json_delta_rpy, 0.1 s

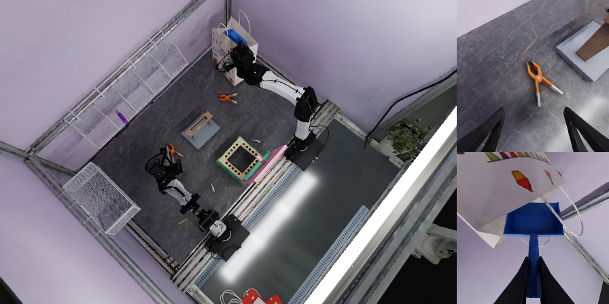R 501 -384 328, 65 -72 -26, 64 34 69, 15. L 434 226 72, 51 -44 -73, -65 -76 1, 84. Camera -11 290 1498, 18 -20 -96, -74 -67 0

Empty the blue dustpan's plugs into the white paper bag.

{"right": {"position": {"x": 0.7, "y": -3.5, "z": 3.0}, "rotation": {"roll": 3.4, "pitch": -2.5, "yaw": -1.1}, "grip": 0.00}}
